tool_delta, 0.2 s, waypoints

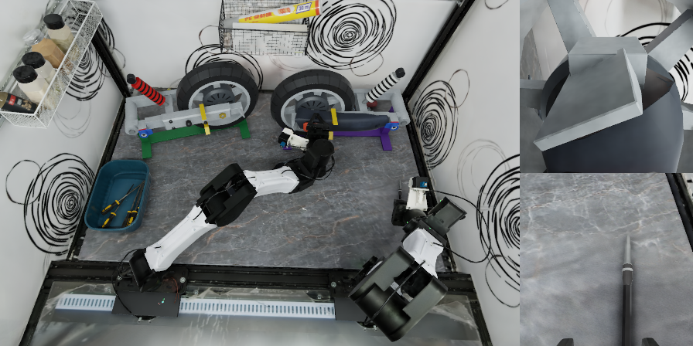R 436 813 350, 14 64 75, 99 -5 -14, 37. L 177 739 603, 7 3 100, 2 -100 2, 57. Camera 886, 0 87 49, 100 0 0

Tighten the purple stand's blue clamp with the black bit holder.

R507513499500508502499 L500500500500500498460
